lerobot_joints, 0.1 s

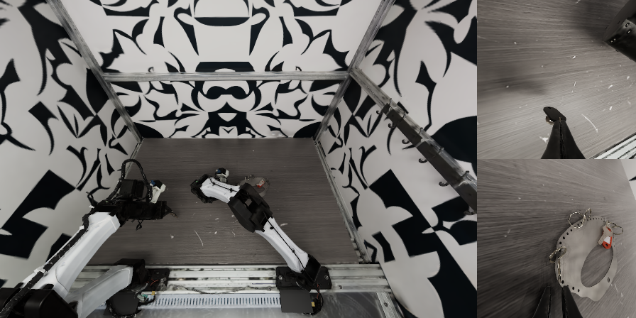R joints 53 148 120 -79 50 66, 372 -41 17, 49 -63 -61, -28 -77 57, 13. L joints -1 62 40 -45 22 -4, 230 233 101, 32 -40 -86, -11 -92 38, 2. Camera -54 -53 802, 63 -1 -78, -1 -100 1
{"right_j1.pos": 53.0, "right_j2.pos": 148.4, "right_j3.pos": 120.0, "right_j4.pos": -79.2, "right_j5.pos": 49.9, "right_j6.pos": 66.1, "right_grip.pos": 14, "left_j1.pos": -0.6, "left_j2.pos": 62.1, "left_j3.pos": 40.4, "left_j4.pos": -44.7, "left_j5.pos": 21.6, "left_j6.pos": -3.8, "left_grip.pos": 2}

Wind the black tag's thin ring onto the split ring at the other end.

{"right_j1.pos": 52.8, "right_j2.pos": 147.5, "right_j3.pos": 120.1, "right_j4.pos": -78.4, "right_j5.pos": 51.3, "right_j6.pos": 65.7, "right_grip.pos": 13, "left_j1.pos": -0.6, "left_j2.pos": 62.1, "left_j3.pos": 40.4, "left_j4.pos": -44.7, "left_j5.pos": 21.6, "left_j6.pos": -3.8, "left_grip.pos": 0}
